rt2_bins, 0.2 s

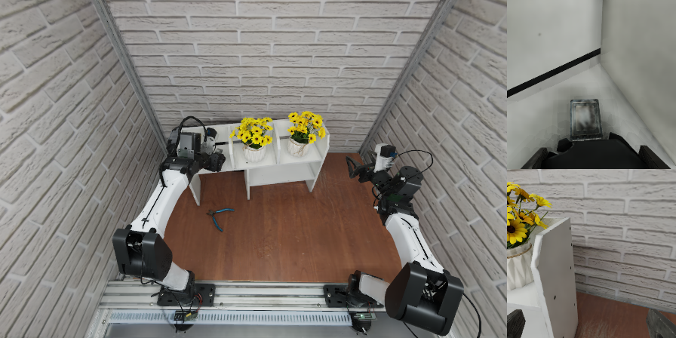R 393 -330 338, 95 31 -1, 31 -95 -1, 94. L 438 214 286, 74 -28 -61, -37 -93 -2, 70. Camera -129 58 885, 64 0 -76, 1 -100 0

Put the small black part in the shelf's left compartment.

0 128 128 128 128 128 128 0 128 128 129 127 129 129 115
